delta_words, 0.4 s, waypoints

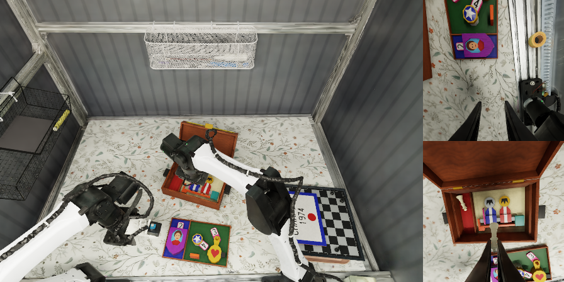R -59 763 457, 4 96 29, 92 8 -39, 12. L -234 749 246, 20 98 -4, -15 -1 -99, 39. Camera 882, 0 77 63, 100 0 0

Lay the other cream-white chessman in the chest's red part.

R left 69 down 20 away 32 tipaway 8 ccw 12 tipright 7 close 3 L right 0 tipaway 0 close 1
